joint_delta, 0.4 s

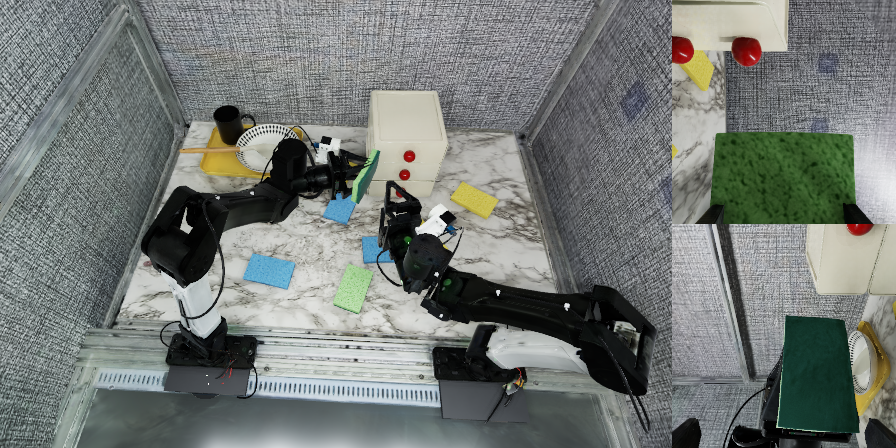R joints 60 63 27 37 45 90, 266 -80 269, 96 26 2, 2 2 -100, 91. L joints -29 102 58 38 45 -86, 368 -34 238, 28 -96 -8, 2 -7 100, 56. Camera -200 6 900, 54 3 -84, 5 -100 0

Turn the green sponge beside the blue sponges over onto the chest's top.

R506510497493509500501 L490506517551493455459
